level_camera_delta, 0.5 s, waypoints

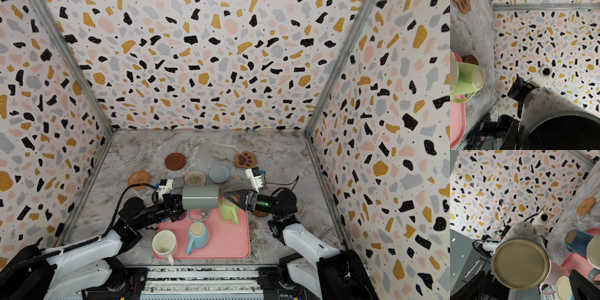R 27 637 341, -98 -11 18, 0 87 50, 91. L -100 671 341, 91 -1 41, -1 -100 -1, 10. Camera 886, 2 76 65, 100 -2 0

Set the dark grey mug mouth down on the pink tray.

R427496490501501499501 L500501500500500500490
